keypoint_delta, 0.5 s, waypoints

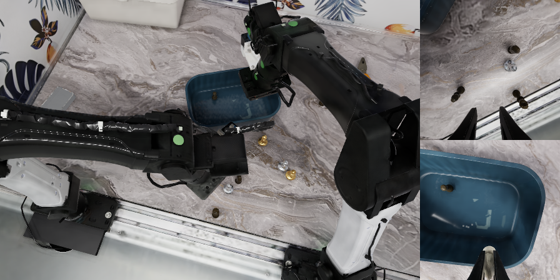R 111 609 397, -7 97 22, 95 -1 32, 10. L -19 606 183, 14 98 17, 72 2 -69, 28. Camera 722, -1 92 40, 100 1 0

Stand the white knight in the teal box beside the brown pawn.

R480517549507501499488501494 L506502445508499489510501503
